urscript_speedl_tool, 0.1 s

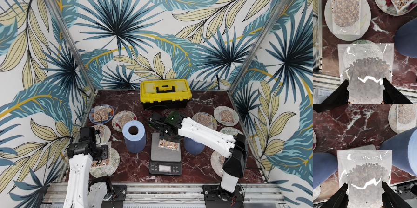R 81 702 335, 10 95 29, 98 -4 -21, 60. L -288 761 257, -6 97 25, 98 2 17, 59. Camera 880, 1 78 62, 100 -1 0

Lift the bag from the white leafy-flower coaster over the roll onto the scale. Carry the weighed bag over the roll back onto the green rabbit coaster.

speedl(in_tool([-0.062, -0.027, 0.130, 0.02, -0.04, -0.05]), a=5) # right
rq_move(133) # right
speedl(in_tool([-0.074, -0.036, 0.116, -0.01, -0.03, -0.01]), a=5) # left
rq_move(133) # left
